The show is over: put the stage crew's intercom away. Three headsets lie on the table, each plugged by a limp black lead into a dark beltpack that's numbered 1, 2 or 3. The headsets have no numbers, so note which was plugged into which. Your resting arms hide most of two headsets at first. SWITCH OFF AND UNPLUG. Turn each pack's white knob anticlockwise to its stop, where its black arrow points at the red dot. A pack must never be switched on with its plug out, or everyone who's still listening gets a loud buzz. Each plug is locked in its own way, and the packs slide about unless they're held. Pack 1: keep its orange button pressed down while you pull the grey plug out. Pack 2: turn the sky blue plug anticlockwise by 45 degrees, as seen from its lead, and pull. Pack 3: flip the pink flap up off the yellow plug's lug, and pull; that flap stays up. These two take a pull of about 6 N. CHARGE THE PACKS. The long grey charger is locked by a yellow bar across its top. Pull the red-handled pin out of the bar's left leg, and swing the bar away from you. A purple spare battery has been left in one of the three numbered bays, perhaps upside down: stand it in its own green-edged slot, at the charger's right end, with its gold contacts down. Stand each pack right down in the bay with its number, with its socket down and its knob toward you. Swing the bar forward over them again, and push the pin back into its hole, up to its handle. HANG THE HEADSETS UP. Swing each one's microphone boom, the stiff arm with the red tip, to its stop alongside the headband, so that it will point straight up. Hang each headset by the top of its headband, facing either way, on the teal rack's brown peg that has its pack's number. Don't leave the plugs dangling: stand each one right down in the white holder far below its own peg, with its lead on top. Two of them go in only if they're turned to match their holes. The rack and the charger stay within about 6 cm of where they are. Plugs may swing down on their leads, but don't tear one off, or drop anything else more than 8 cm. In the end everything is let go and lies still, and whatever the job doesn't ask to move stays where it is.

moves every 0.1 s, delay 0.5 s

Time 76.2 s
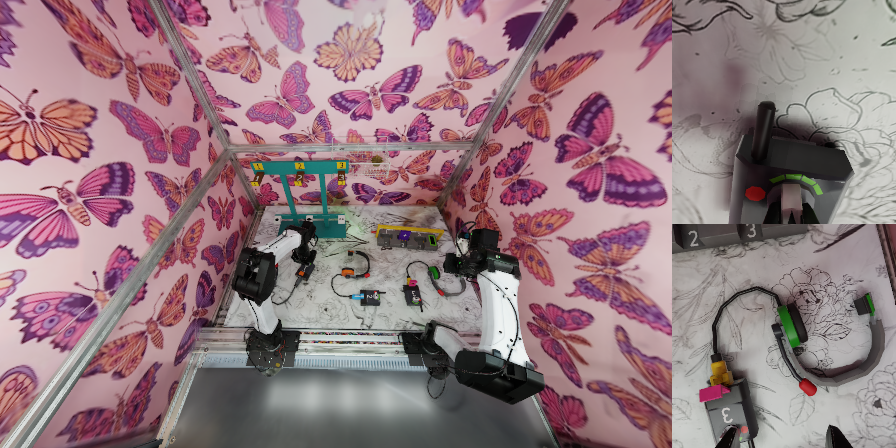C551 R602666329512591540596500472043 L458708356500600501597500474009

L500499501500446498500
L501499501500438498500
L501499500500434498500
L501499501500432498500
L501499500500433498500
L501499501500433498500
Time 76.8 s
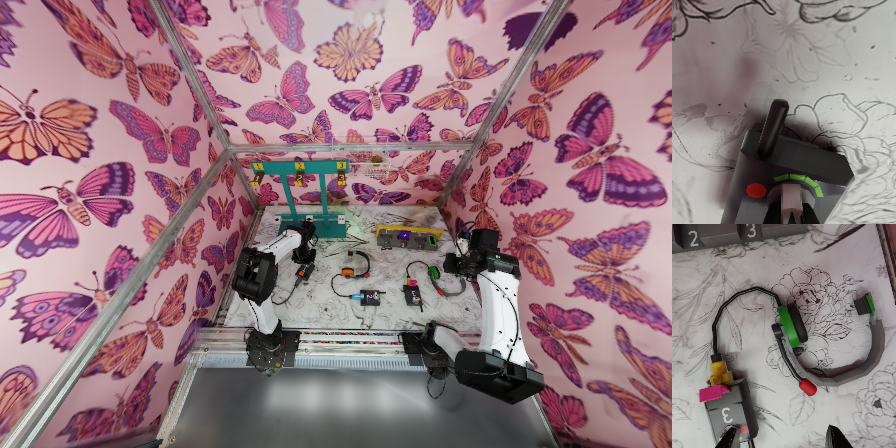C551 R602666329512591540596500472043 L458708355500600501600500499009

L501499501500441498500
L501499500500447498500
L501499500500464499500
L501499500500478499500
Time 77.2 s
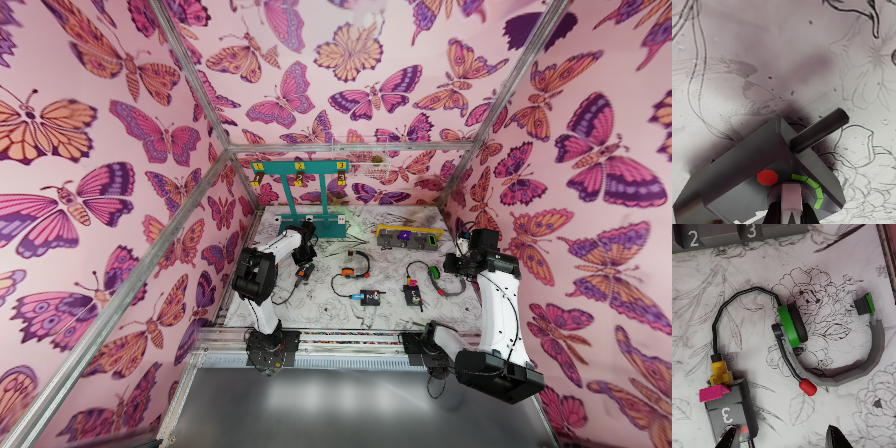C551 R602666329512591540596500472043 L458708355499600501581500558009

L500499500500489499500
L501499500500494499500
L501499500500497499500
hold
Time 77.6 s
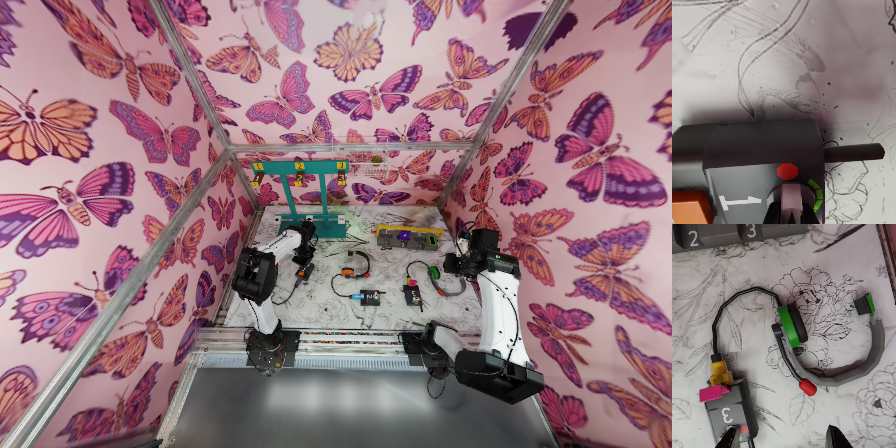C551 R602666329512591540596500472043 L458708355499600501542500591009

hold
hold
hold
hold
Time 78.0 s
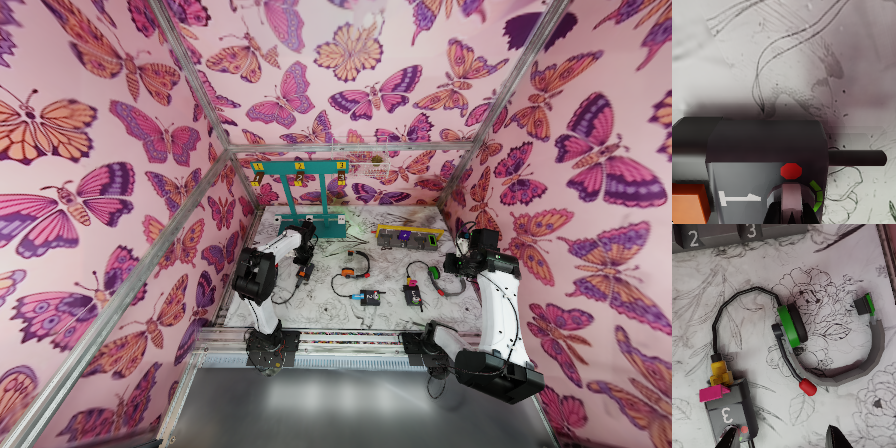C551 R602666329512591540596500472043 L458708355499600501534500594009

hold
hold
L500499500500500500515
L500499500500500500515
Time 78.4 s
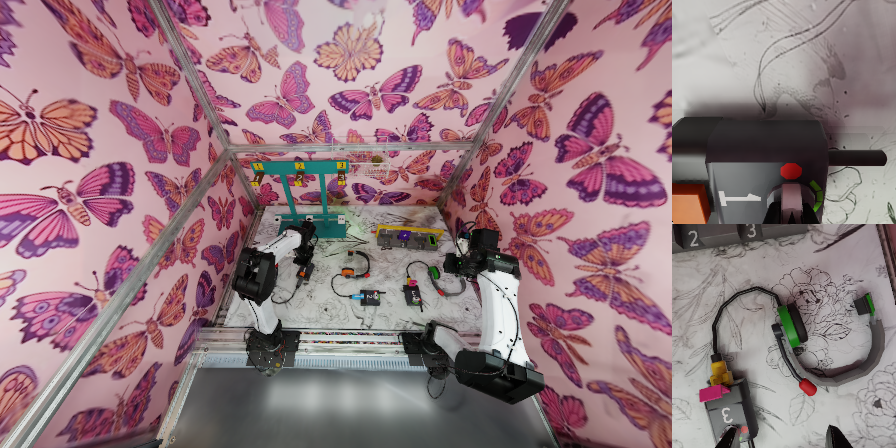C551 R602666329512591540596500472043 L458708355499600501533500594009

L500499500500500500511
hold
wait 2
L496477498501503500500
L493456496502505500500
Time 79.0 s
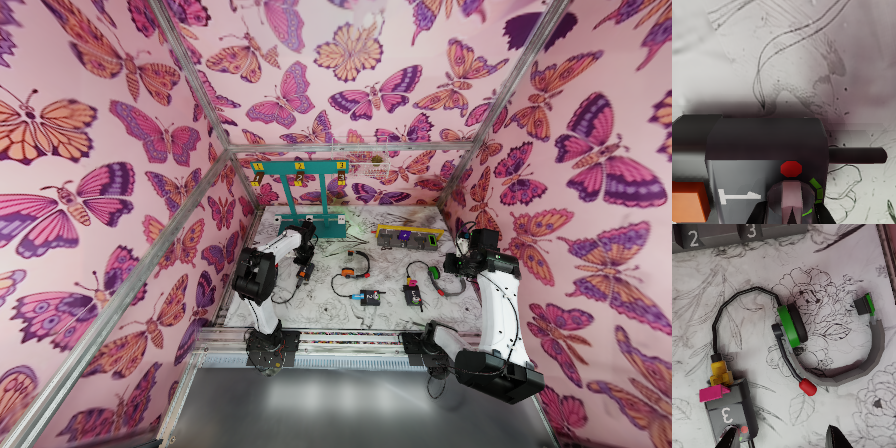C551 R602666329512591540596500472043 L458708355500600501533499594023

L485449490504512500500
L477453482506518499500
L470466474506523501500
L469478472505526502500
L470484472505529504500
L471484476506530504500
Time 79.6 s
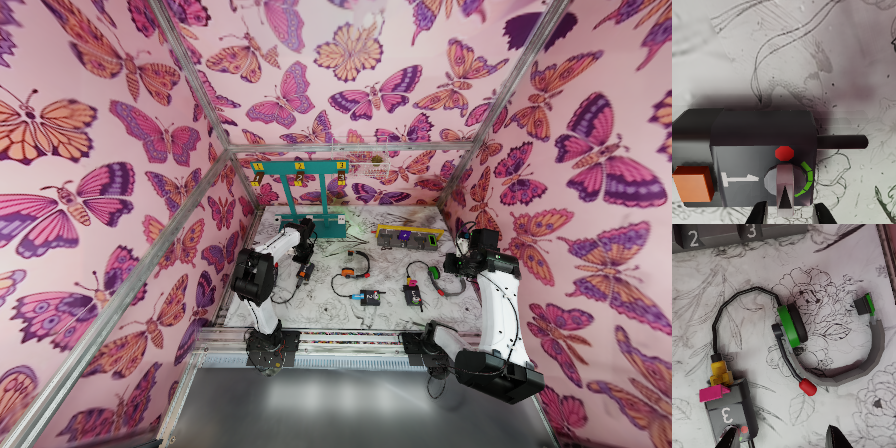C551 R602666329512591540596500472043 L457699356501600504536496593023

L471483477508530505500
L470481478508529506500
L470481477509529508500
L470481477508529510500
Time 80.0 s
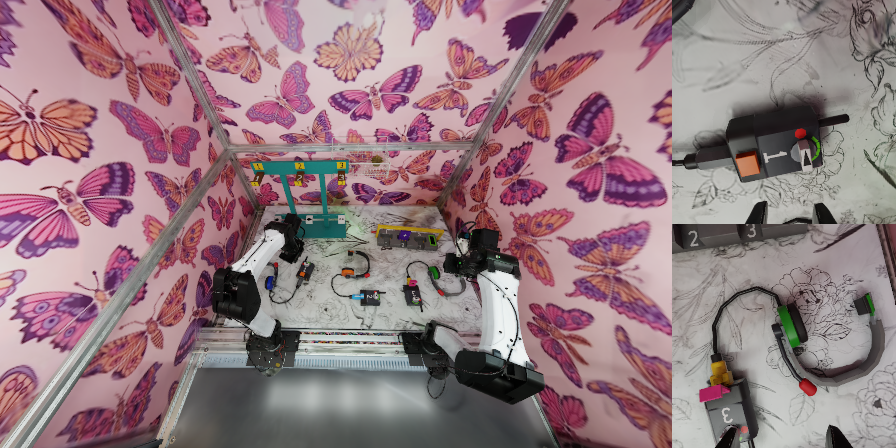C551 R602666329512591540596500472043 L447688351503599513553487584023

L470482477508529512500
L470482478508529513500
L469482478507528515500
L469482478507527516500
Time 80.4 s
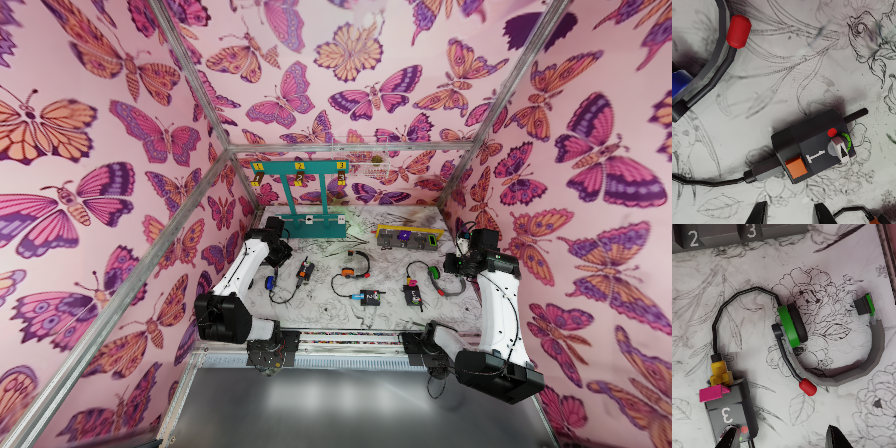C551 R602666329512591540596500472043 L436681345503597522571482568023

L469481478506526518500
L469480479505526519500
L481487487503521515500
L492493495502515509500
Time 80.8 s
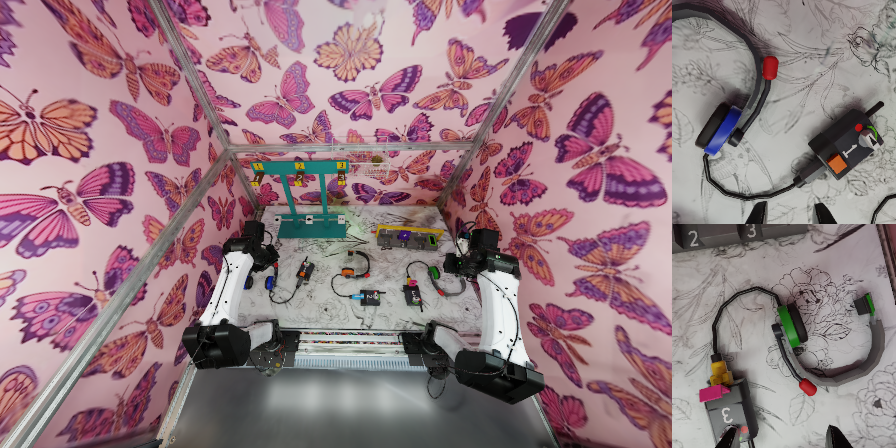C551 R602666329512591540596500472043 L425673339498595532586485549023

L500496502502511505500
L501497504502507503500
L502497504502505502500
L502497504503504501500
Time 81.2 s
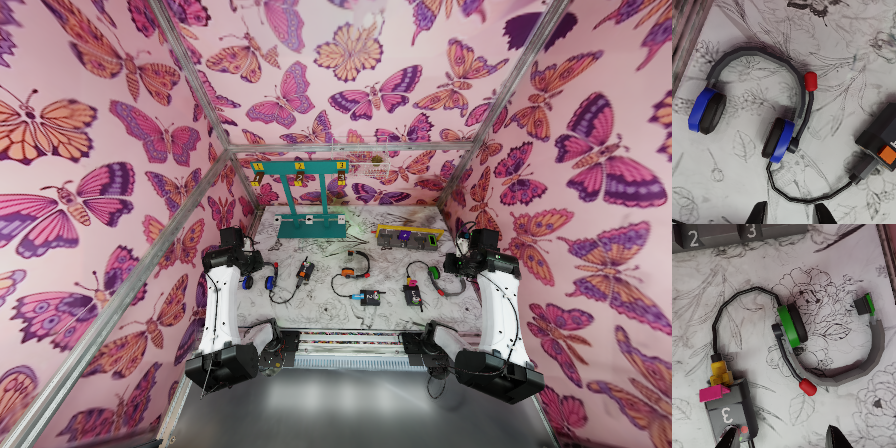C551 R602666329512591540596500472043 L413667332490592538595497532023

L501497504503502501500
L500497504
L500498503
L500499503
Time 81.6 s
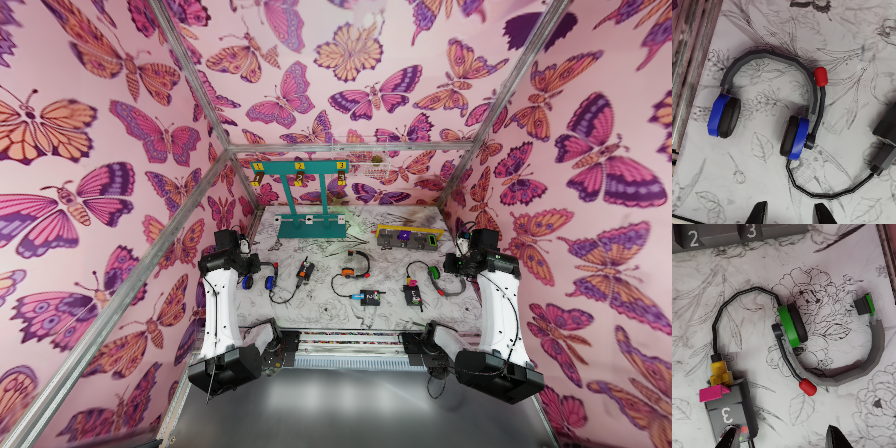C551 R602666329512591540596500472043 L413667332490592538597500525023

L500500502
hold
hold
hold
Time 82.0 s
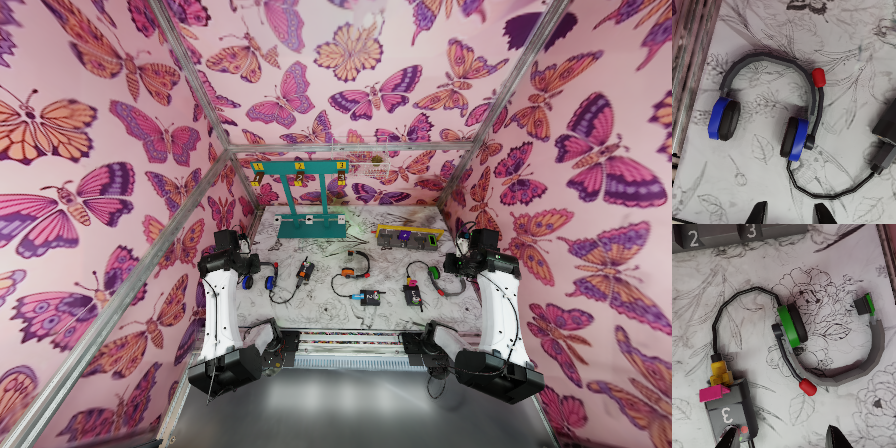C551 R602666329512591540596500472043 L414666332490591540597500523023

hold
hold
hold
hold
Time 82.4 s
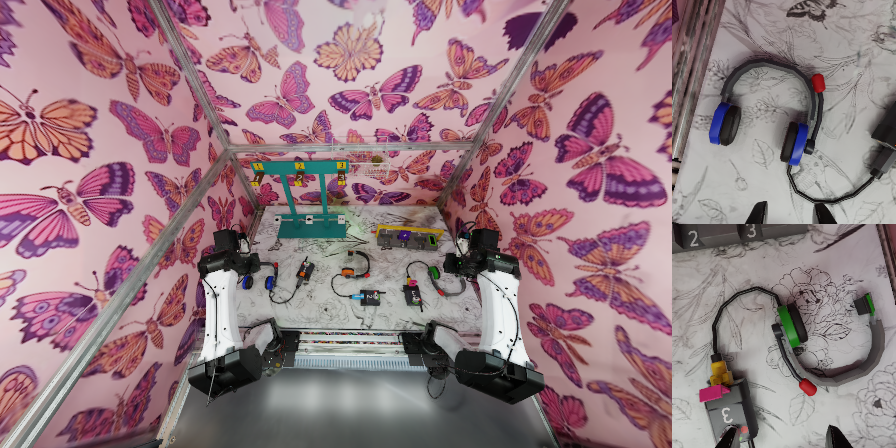C551 R602666329512591540596500472043 L413665333489590542597501523023

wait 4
R492503506500493496484
R485506512499486492484
R480510517499480489491
R481511519500479487500
R483511520501479486500
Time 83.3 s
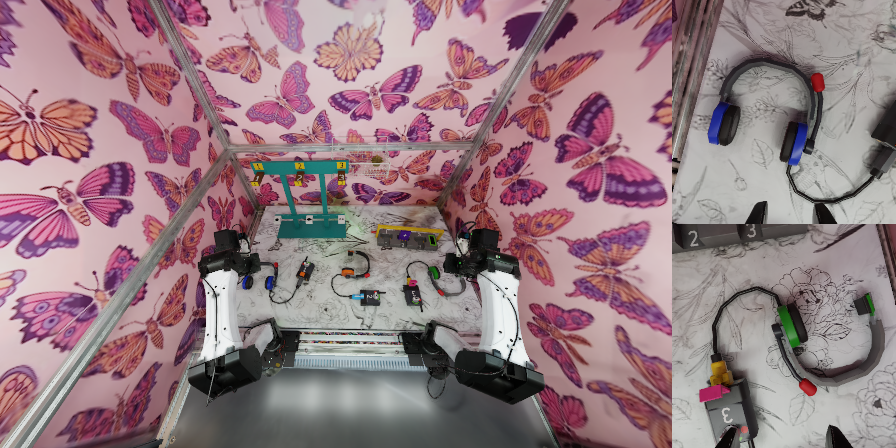C551 R602666329512591540596500472043 L414666333490591541597501523023

R482510522502479485500
R482509523503479484500
R481509524503479484500
R481510525504480483500
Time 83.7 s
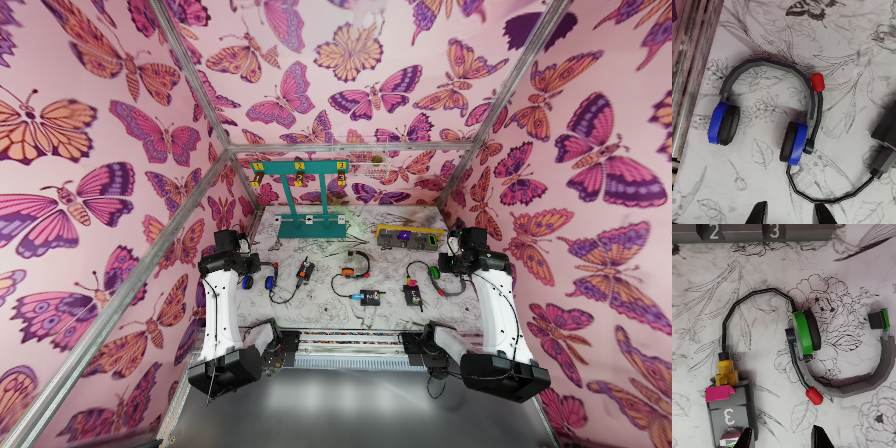C551 R596669333511590541599493489028 L414666333490591541597500523023

R480510527504480483500
R478510528505480483500
R477509529506481483500
R475510530507481482500
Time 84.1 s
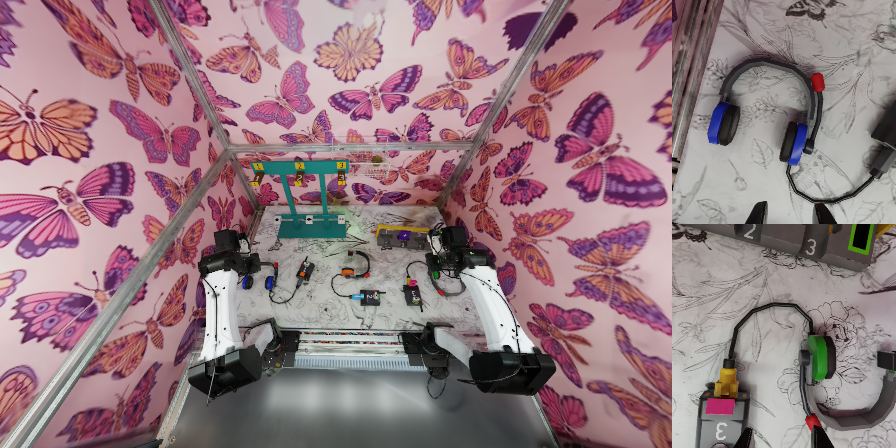C551 R589673339513589544597480512028 L414666333490591541597500523023

R475510531508481481500
R474510533508482481500
R472510534509483480500
R482504526508489486500
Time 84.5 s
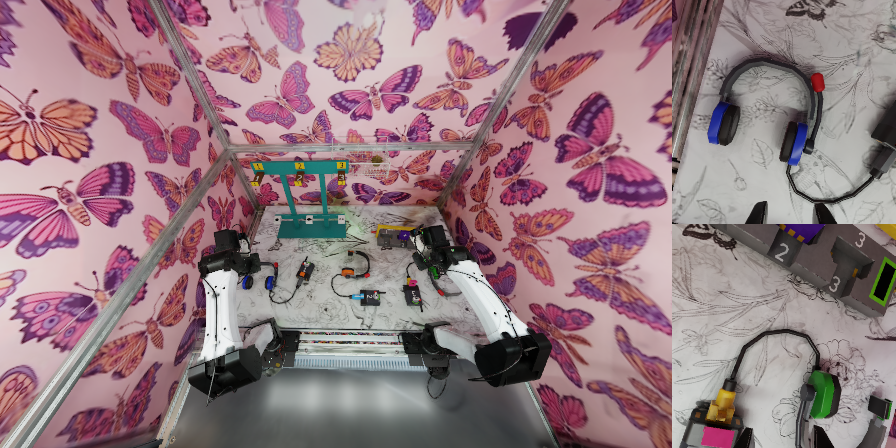C551 R581677346515586549588466533028 L414666333490591541597500523023

R481505525508490486500
R479504527509489485500
R481505524507491486500
R477507525507490485500
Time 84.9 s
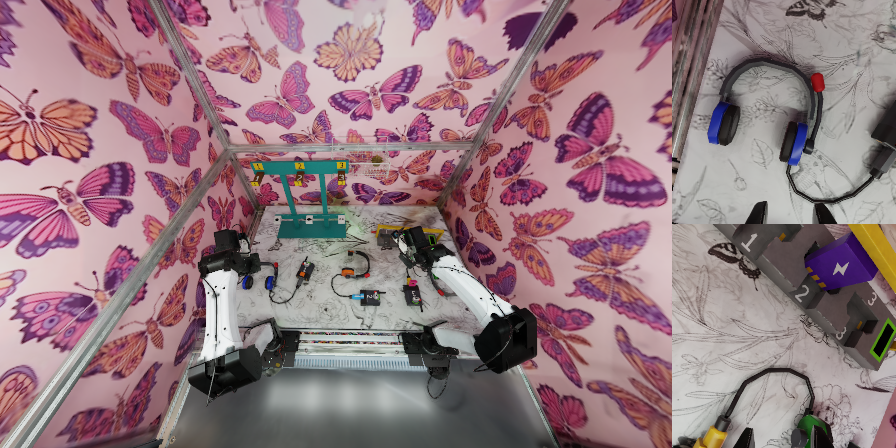C551 R571683355519581555572450548028 L414666333490591541597500523023

R476505528509491484500
R477503526509492486500
R474502529509492485500
R473499533511493485500
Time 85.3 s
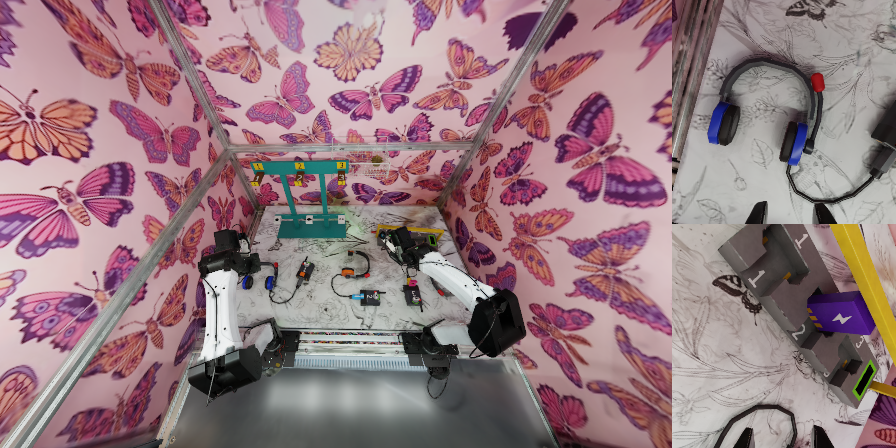C551 R564686361522576561559440554028 L414666333490591541597500523023

R473496533511493486500
R471498532511494486500
R471498532511495485500
R470497532511495485500
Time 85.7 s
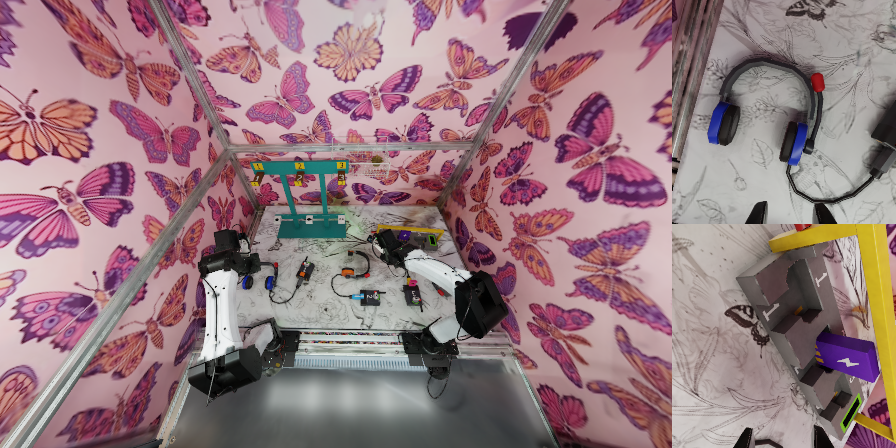C551 R558692367527571565544431558028 L414666333490591541597500523023

R479496523509497489500
R484494519508498491500
R486492518507499492500
R483494519507499492500
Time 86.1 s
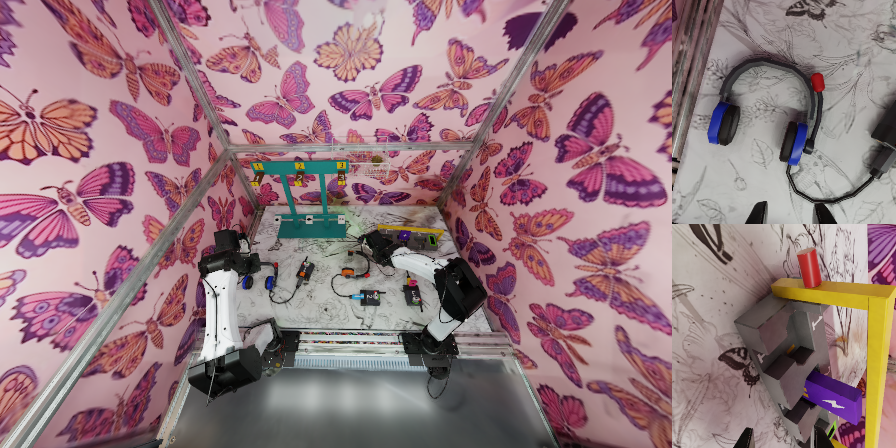C551 R550696376531563571528422556028 L414666333490591541597500523023

R484497515505499492500
R487498511505500493500
R489497510504500494500
R490496510505500495500
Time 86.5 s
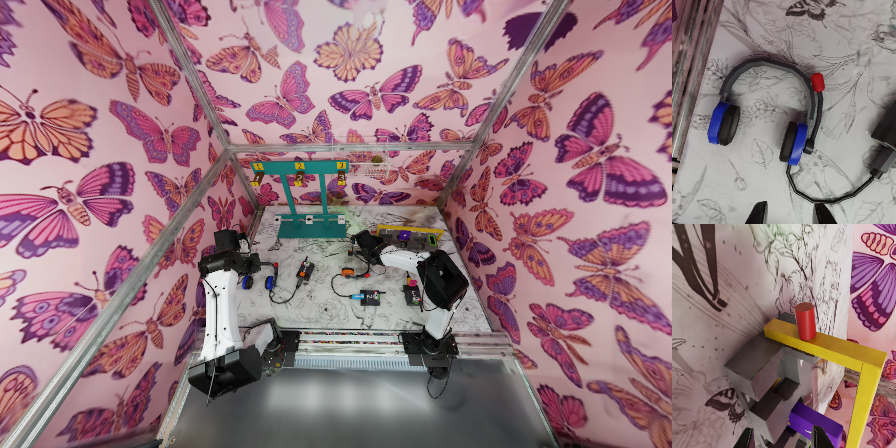C551 R544698382534556576518417554028 L414666333490591541597500523023

R490497510504500495500
R490497509504500495500
R491497508504500495500
R493496506503500496500
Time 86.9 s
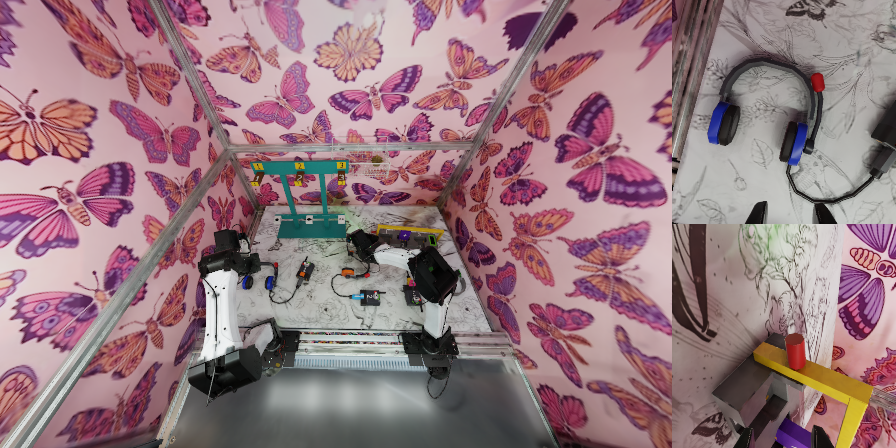C551 R541699385536553577512415552028 L414666333490591541597500523023

R495496504503500497500
R495495503503501498500
R496496503503501499500
R496496503
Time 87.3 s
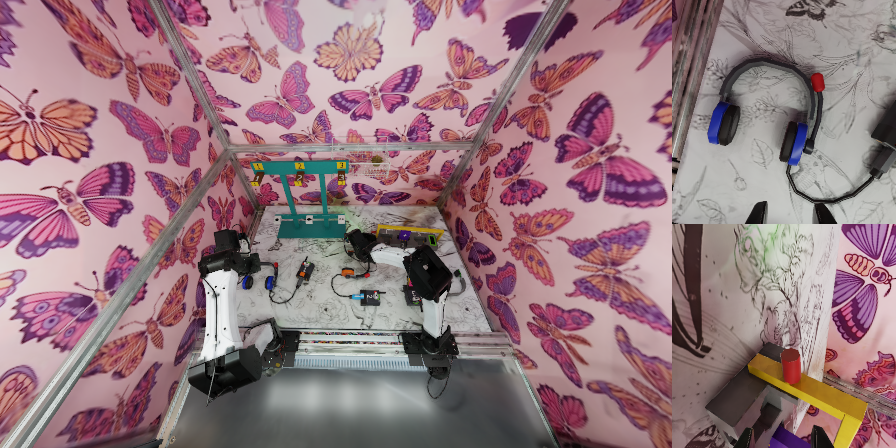C551 R539700387537550578508414551028 L414666333490591541597500523023

R496497502
R498498501
hold
hold
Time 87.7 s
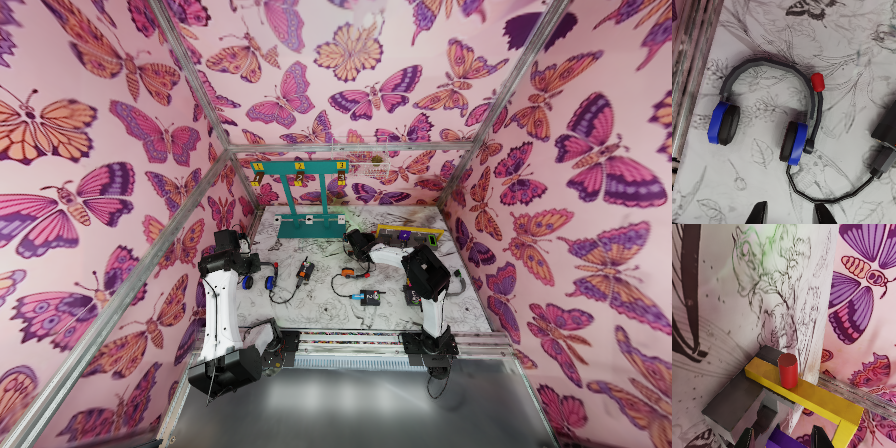C551 R538699388538548579507414550028 L414666333490591541597500523023

hold
hold
R506508510499500499500
R512513518
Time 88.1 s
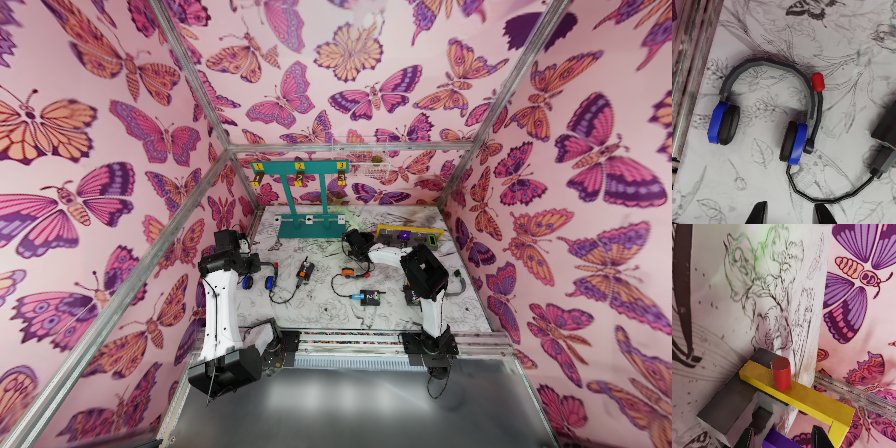C551 R538698388538547579507413548028 L414666333490591541597500523023

R515516523499500498500
R517515523
R511509518
R504505515
R501504514500497502500
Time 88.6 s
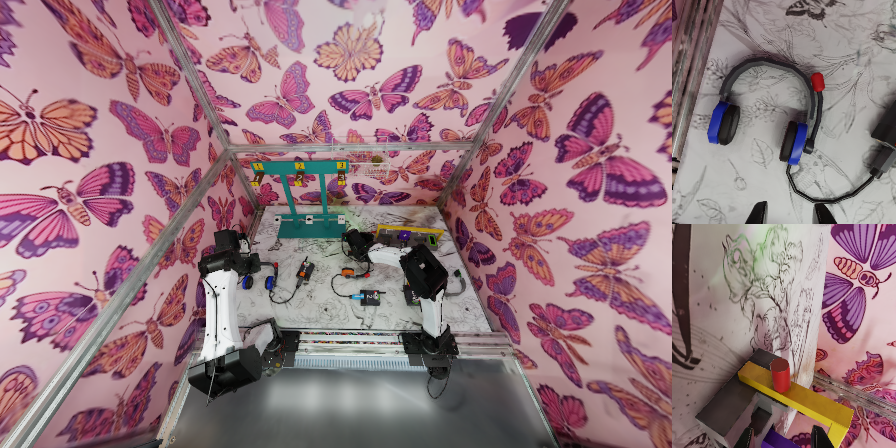C551 R538700390539546580506413548028 L414666333490591541597500523023

R502505513500498502500
R504507512
R504507511
R503506510
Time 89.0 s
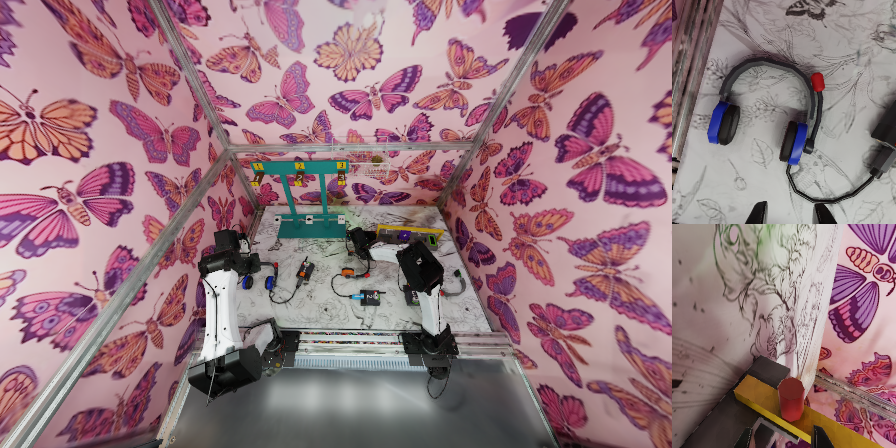C551 R543704395542546578504413549028 L414666333490591541597500523023

R503505510
R503504508
R502503506
R501503504
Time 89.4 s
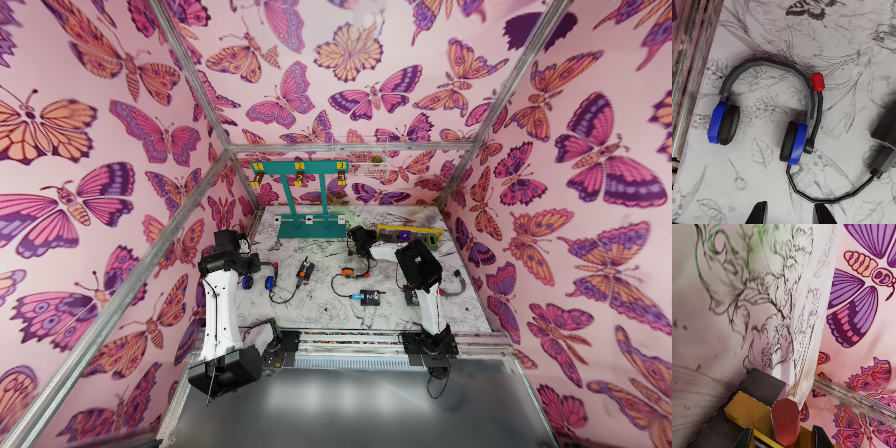C551 R544706398541546579504413549028 L414666333490591541597500523023

R500503503
R501503503
R501503503
R501502502
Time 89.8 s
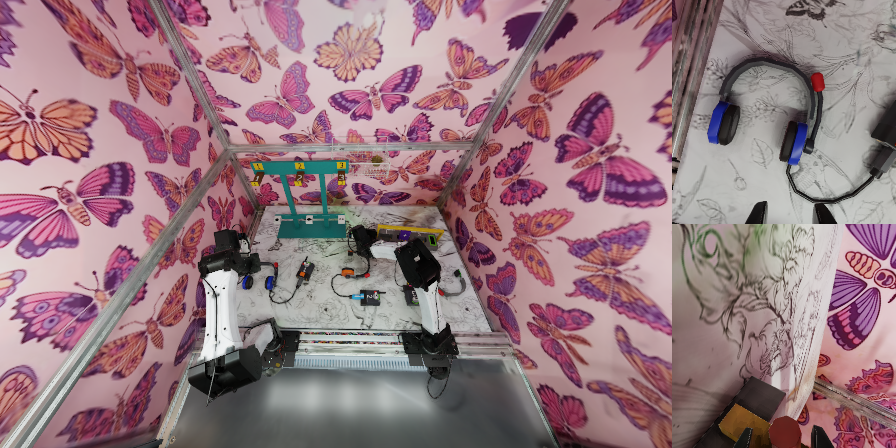C551 R545706400541546579504413548028 L414666333490591541597500523023

R500502501
R499501501
hold
hold
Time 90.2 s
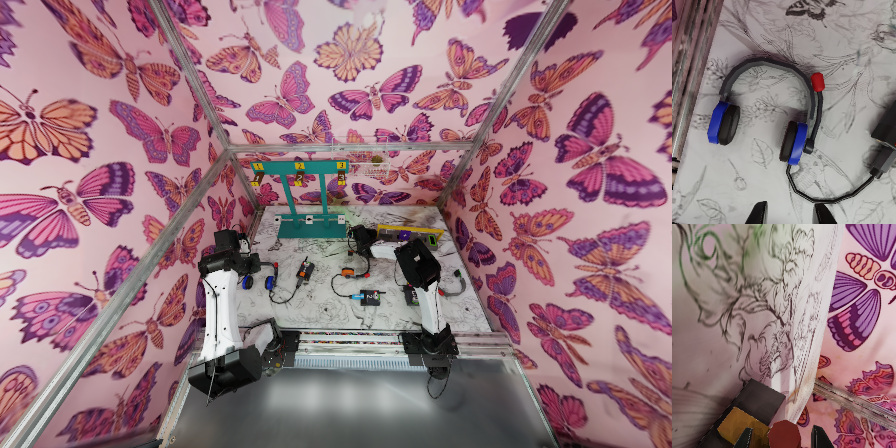C551 R545707401540546579504413549028 L414666333490591541597500523023

hold
hold
R501499500500500500472
R501500500500500500472
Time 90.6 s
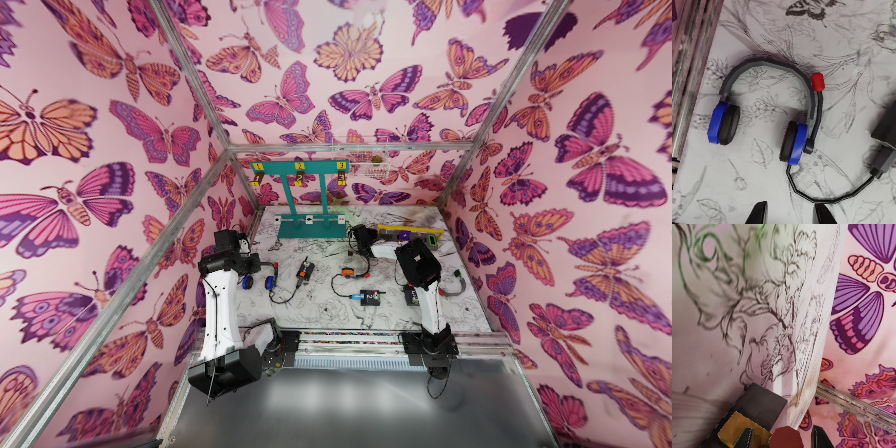C551 R545707401539547579505413549028 L414666333490591541597500523023

R501502498499500499487
R502503497499500499487
R501502497499500499487
R488502498
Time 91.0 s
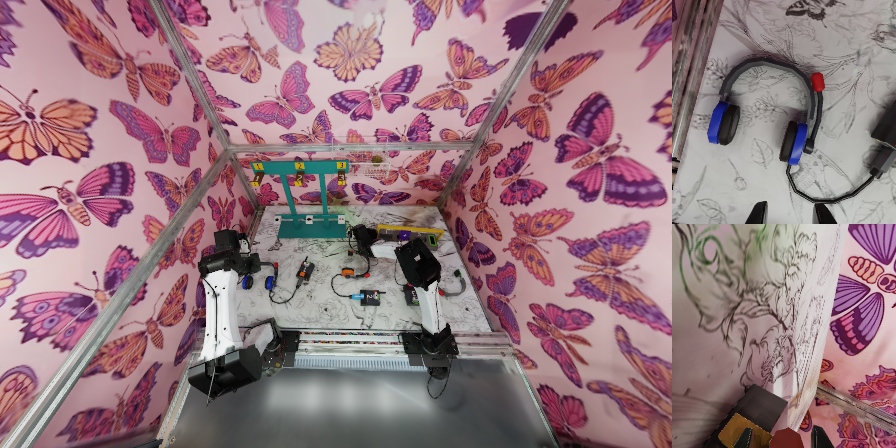C551 R545706401540546579505412548014 L414666333490591541597500523023

R474502499
R468495490
R464489478499499501490
R471485472
R493480470492501499490
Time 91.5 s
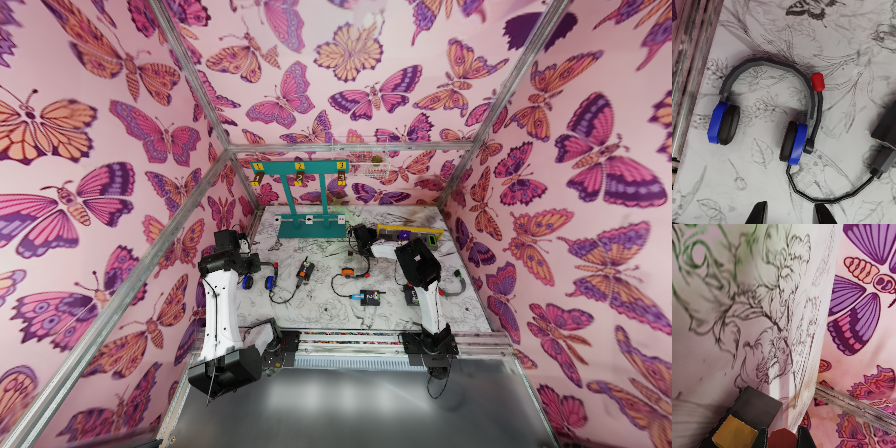C551 R545707402539546579505413549014 L414666333490591541597500523023

R512469473487502499490
R525463476483500499490
R530462478480499499490
R533472478478498499490
